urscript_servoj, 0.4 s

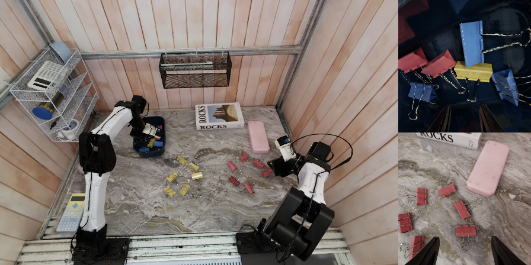R joints -40 72 46 -38 -38 -51, 280 -403 135, 66 25 -71, 34 -94 -2, 62. L joints -11 138 126 -67 1 96, 504 200 64, 18 -5 -98, -94 30 -18, 33. Camera -142 -72 857, 64 -1 -77, -4 -100 -2
servoj([-0.7001, 1.2518, 0.8013, -0.6585, -0.6593, -0.8890]) # right
rq_move(76) # right
servoj([-0.1964, 2.4161, 2.2002, -1.1690, 0.0145, 1.6734]) # left
rq_move(160) # left

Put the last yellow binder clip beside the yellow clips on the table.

rq_move(77) # right
servoj([-0.1993, 2.5164, 2.2901, -1.2413, 0.0110, 1.7029]) # left
